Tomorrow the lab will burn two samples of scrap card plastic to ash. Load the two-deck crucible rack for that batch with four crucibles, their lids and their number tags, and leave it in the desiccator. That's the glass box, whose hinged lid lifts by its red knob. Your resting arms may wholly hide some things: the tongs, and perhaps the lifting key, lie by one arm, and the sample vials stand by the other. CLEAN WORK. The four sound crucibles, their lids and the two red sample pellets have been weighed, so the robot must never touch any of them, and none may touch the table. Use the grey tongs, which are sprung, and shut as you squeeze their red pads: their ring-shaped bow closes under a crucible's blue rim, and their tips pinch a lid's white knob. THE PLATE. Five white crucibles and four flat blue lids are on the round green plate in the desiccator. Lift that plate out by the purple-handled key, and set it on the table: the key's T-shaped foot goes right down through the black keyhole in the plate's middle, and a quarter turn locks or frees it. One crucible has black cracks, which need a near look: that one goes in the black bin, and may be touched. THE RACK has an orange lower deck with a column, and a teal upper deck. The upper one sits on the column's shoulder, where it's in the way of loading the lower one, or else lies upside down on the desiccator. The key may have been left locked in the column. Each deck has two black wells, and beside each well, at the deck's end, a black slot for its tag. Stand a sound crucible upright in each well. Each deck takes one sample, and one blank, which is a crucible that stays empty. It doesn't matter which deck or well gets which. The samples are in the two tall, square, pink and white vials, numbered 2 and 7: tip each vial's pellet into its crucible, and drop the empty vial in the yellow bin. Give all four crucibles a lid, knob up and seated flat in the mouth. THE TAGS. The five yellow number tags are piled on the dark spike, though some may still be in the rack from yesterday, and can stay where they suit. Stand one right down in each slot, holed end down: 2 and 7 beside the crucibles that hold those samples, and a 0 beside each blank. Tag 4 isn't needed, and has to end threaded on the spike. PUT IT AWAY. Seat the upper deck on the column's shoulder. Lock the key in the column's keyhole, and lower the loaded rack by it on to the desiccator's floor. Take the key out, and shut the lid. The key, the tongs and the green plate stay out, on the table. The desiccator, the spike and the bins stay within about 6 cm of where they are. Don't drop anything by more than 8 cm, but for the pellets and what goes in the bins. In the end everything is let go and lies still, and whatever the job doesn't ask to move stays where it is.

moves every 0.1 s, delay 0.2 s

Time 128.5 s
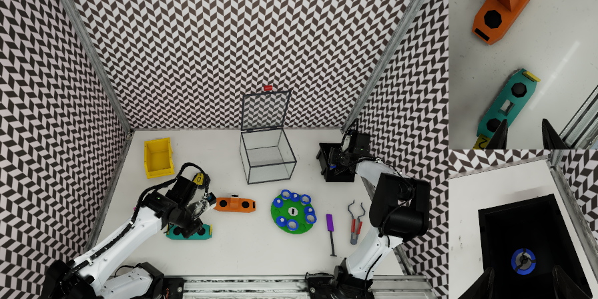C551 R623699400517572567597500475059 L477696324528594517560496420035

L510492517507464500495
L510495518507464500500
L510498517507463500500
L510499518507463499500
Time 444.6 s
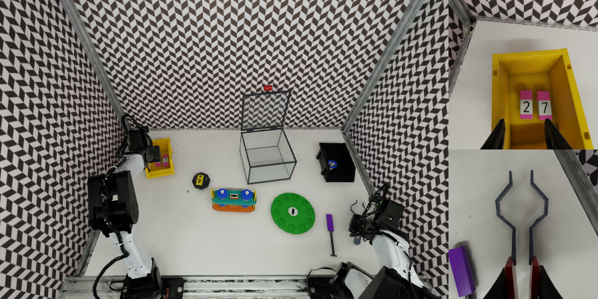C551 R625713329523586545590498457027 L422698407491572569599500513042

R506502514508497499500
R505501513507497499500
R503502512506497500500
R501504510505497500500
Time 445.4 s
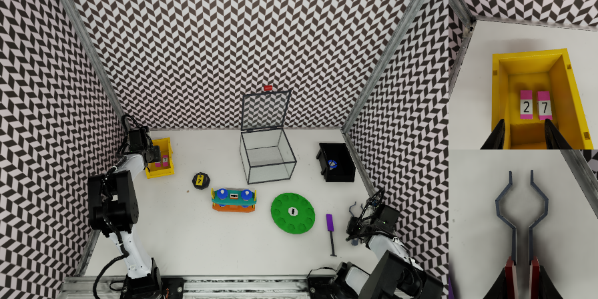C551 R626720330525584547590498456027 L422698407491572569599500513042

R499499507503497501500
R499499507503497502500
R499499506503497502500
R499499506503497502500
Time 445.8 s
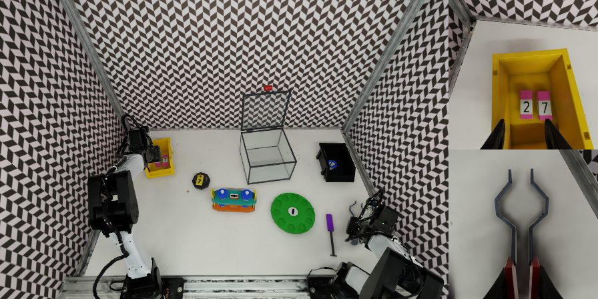C551 R627720331526584548590498456027 L422698407491572569599500513042

R499499505502497501500
R498499504
R499499503
R499499502
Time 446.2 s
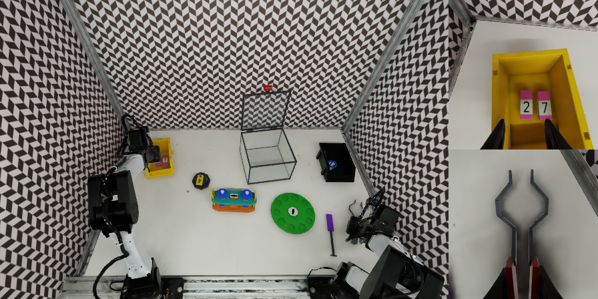C551 R627720332524583550591499458027 L422698407491572569599500513042

hold
hold
hold
R501499500500501500521
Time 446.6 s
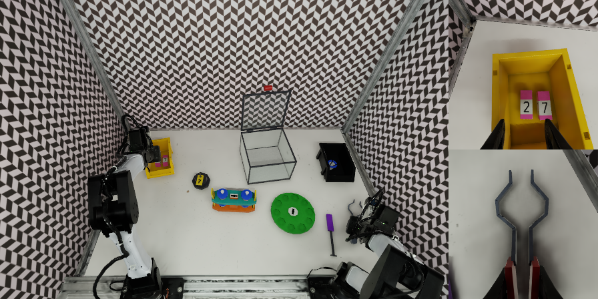C551 R626720333523583551591500459027 L422698407491572569599500513042

R501499500500501500521
R501499500500501500511
hold
hold
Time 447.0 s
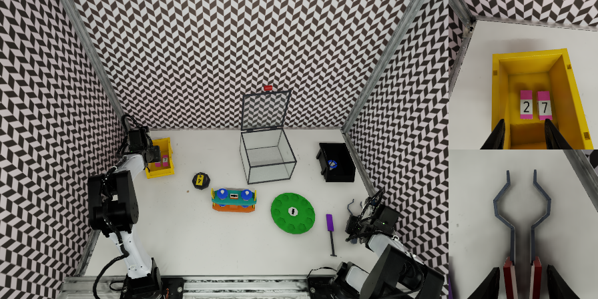C551 R626720333523583551591500459047 L422698407491572569599500513042

hold
R498488493
R495476486
R492461488494499501500
R488456491486497504500
R482467493477495508500
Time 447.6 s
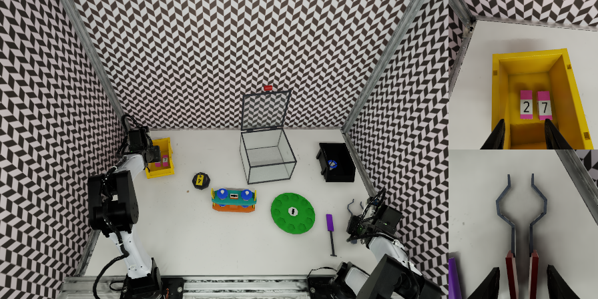C551 R626715331525582552591500458047 L422698407491572569599500513042

R476480490472495510500
R472496484468496511500
R473498484468497510500
R475499486469498508500
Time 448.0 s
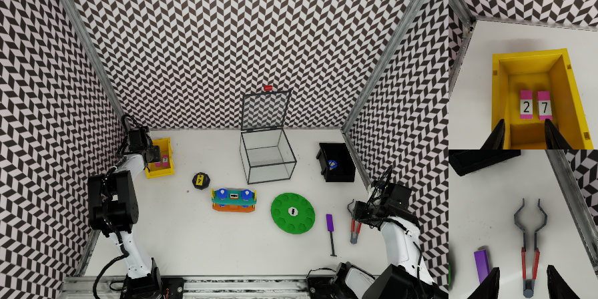C551 R623700335518589542593498464047 L422698407491572569599500513042

R477499488470498507500
R477501488471498507500
R478502488471498506500
R478504488471498506500
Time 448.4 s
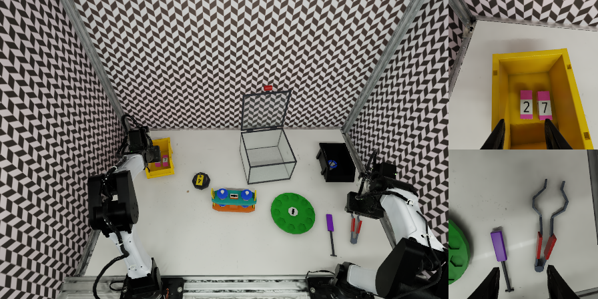C551 R616698337507598518596498471047 L422698407491572569599500513042

R478505489471497506500
R480508488472497506500
R482509487473497505500
R486507486478498504500
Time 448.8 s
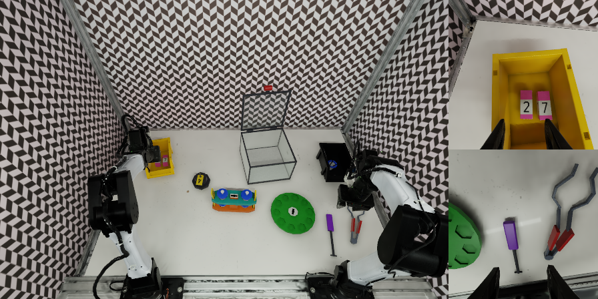C551 R610699339500600494597499476047 L422698407491572569599500513042

R489506485482498503500
R491506485485498503500
R492506487486498503500
R493507488486498502500
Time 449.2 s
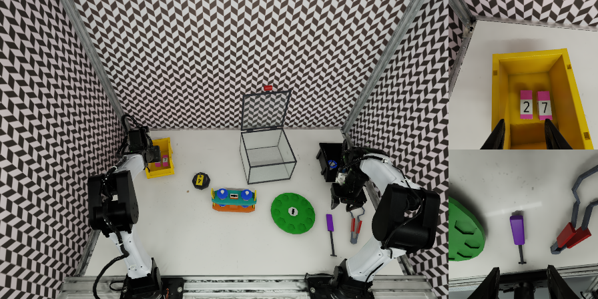C551 R606702339496597477598499479047 L422698407491572569599500513042

R493507489487498502500
R493507488487498502500
R494505488488498502500
R495502488490499502500
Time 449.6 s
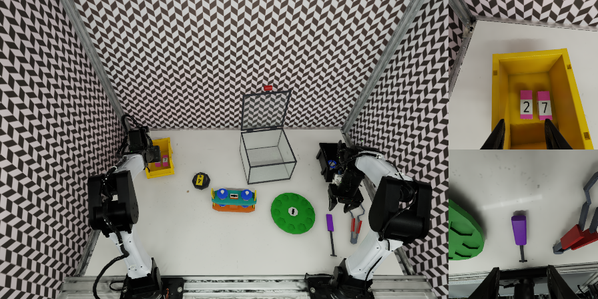C551 R605705339495595469598499480047 L422698407491572569599500513042

R495499488492499502500
R496498488493499501500
R496498488493499501500
R496498488493499501500
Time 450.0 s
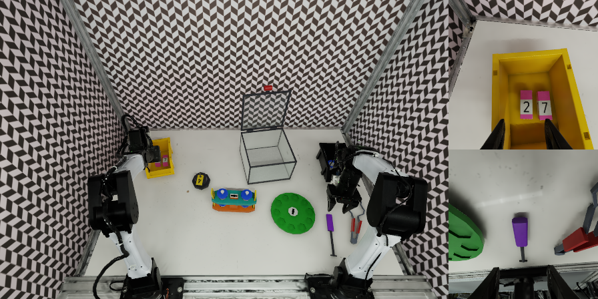C551 R605706339495594466598499481047 L422698407491572569599500513042

R496499489494499501500
R497499492496500501500
R499499495
R500500497
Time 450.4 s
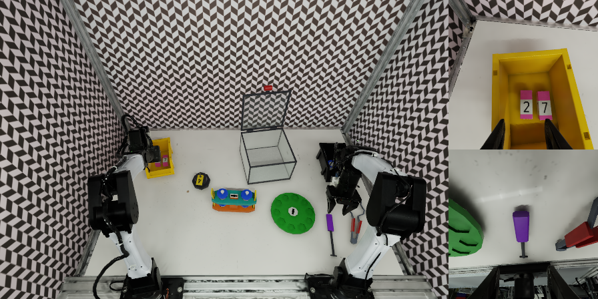C551 R604705337494592462598499482047 L422698407491572569599500513042

hold
hold
hold
R499514498
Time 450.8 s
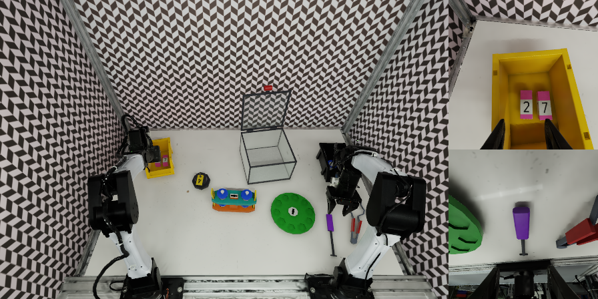C551 R604705337494592461598499482047 L422698407491572569599500513042

R498525497501500500500
R498529497
R499529502503500499500
R500525506505499499500
R500523507505499499500
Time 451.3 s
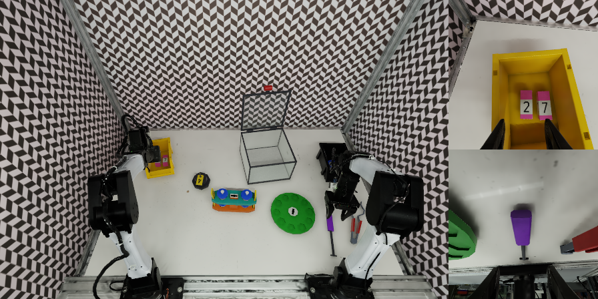C551 R603711334493591459598499482047 L422698407491572569599500513042

R500518506504499499500
R500516505503500499500
R499514504
R499514503
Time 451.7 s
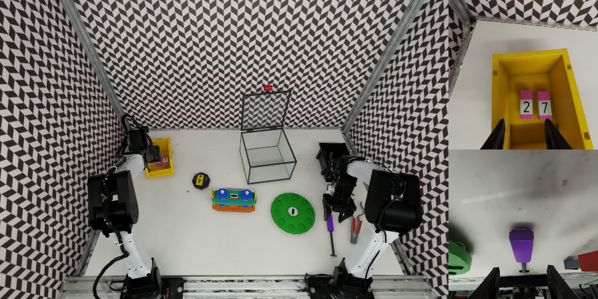C551 R603716334494592461598499482047 L422698407491572569599500513042

R499514503
R500514502
R500513502
R500509502
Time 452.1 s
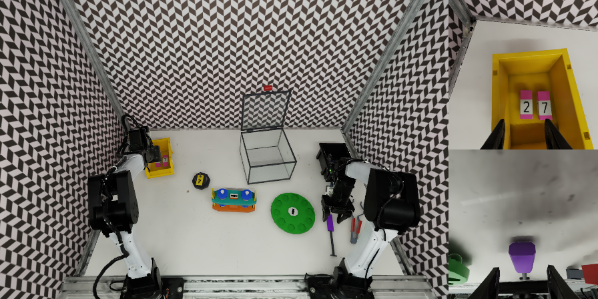C551 R603719335494592461598499482047 L422698407491572569599500513042

R500507502
R500505502
R499504501
R499504500
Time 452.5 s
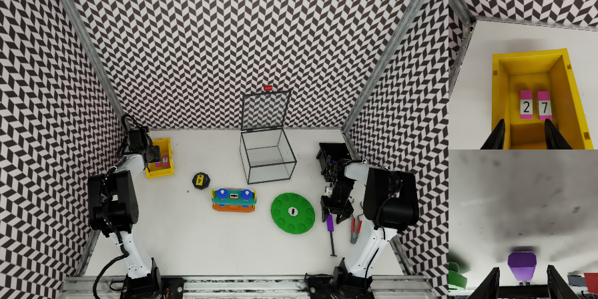C551 R603721335494592462598499482047 L422698407491572569599500513042

R499504500
R499503500
R500502501
hold
